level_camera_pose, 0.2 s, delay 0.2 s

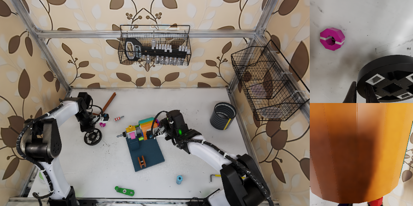R 24 750 470, -40 61 69, -19 -78 59, 20. L -370 842 495, -2 100 3, 33 4 -94, 12. Camera 901, -1 78 63, 100 2 0
R506687367460561569481422559020 L407710374498600503533504406012

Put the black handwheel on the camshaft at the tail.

R504687366456560567481421559000 L416702373527590533524527407000
